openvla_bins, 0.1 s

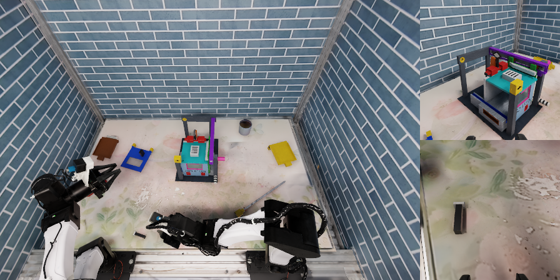R -175 321 751, -76 12 64, 33 -77 54, 35. L -334 103 709, 73 -51 45, 68 56 -48, 31. Camera 875, -2 -63 -78

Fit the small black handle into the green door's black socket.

127 131 129 127 127 129 95 128 128 128 128 128 128 83
